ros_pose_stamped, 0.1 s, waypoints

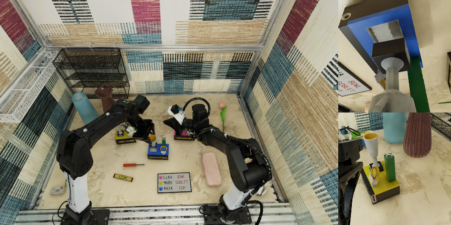R 377 -51 194, 34 90 -26, 93 -36 -5, 0. L 317 23 146, -11 -42 -90, 93 -35 5, 43. Camera -116 -60 887, 62 -1 -78, -3 -100 -1
right_pose: {position: {x: 0.3766, y: -0.0514, z: 0.1941}, orientation: {x: -0.665, y: -0.435, z: -0.489, w: 0.359}}
right_gripper: {position: 0.0000}
left_pose: {position: {x: 0.3172, y: 0.0228, z: 0.1463}, orientation: {x: 0.805, y: 0.549, z: -0.167, w: 0.146}}
left_gripper: {position: 0.0431}

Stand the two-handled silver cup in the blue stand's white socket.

right_pose: {position: {x: 0.3819, y: -0.0572, z: 0.1897}, orientation: {x: -0.671, y: -0.429, z: -0.497, w: 0.345}}
left_pose: {position: {x: 0.3150, y: 0.0242, z: 0.1338}, orientation: {x: 0.801, y: 0.555, z: -0.177, w: 0.141}}
left_gripper: {position: 0.0000}
